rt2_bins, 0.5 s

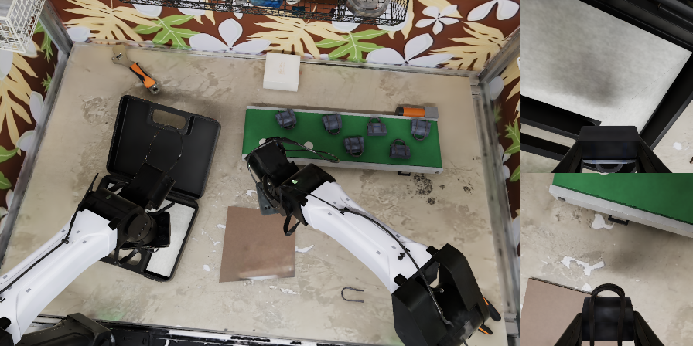R 330 -33 82, 30 8 -95, 28 -96 1, 44. L 221 226 66, 7 3 -100, 16 -99 -2, 44. Camera 62 -3 875, 37 2 -93, 8 -100 1

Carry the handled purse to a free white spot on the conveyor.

0 179 103 137 128 129 134 164 129 92 128 128 129 57 165
